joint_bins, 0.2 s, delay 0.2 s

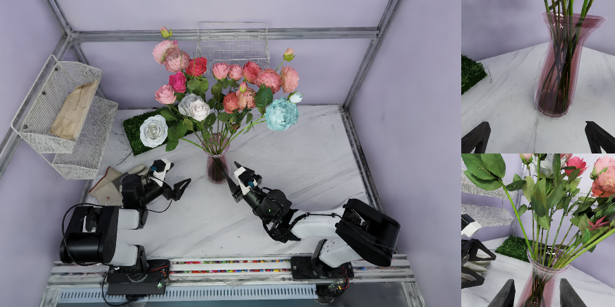R joints 57 78 21 66 18 -13, 250 -9 247, 77 62 14, 60 -78 17, 41. L joints -1 80 11 55 44 7, 307 179 132, 68 -71 -18, -71 -70 5, 94. Camera -194 -6 994, 56 0 -83, -2 -100 -1

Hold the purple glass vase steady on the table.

127 131 130 130 125 128 109 129 131 129 131 134 128 255
